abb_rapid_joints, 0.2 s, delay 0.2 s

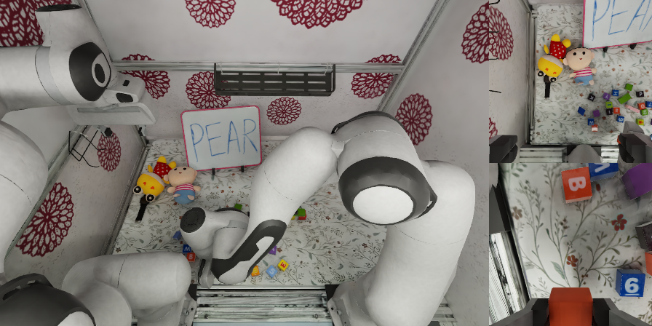R joints 41 23 32 -136 -23 146 57, 126 150 74, -3 -13 -99, 98 -19 -1, 29. L joints 4 -40 5 -136 3 96 52, 330 374 466, 0 0 -100, 1 -100 0, 78. Camera -125 62 888, 64 -1 -77, 0 -100 0
T_ROB_R: MoveAbsJ [40.7,22.8,31.5,-136.0,-22.7,145.7,56.7], vmax, fine, tool0;
T_ROB_R: g_MoveTo 29.2;
T_ROB_L: MoveAbsJ [4.4,-40.2,5.5,-136.4,3.4,96.0,52.4], vmax, fine, tool0;
T_ROB_L: g_MoveTo 77.9;

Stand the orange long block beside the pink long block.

T_ROB_R: MoveAbsJ [28.2,14.9,37.7,-146.5,-22.5,157.4,29.9], vmax, fine, tool0;
T_ROB_R: g_MoveTo 18.7;
T_ROB_L: g_MoveTo 78.0;
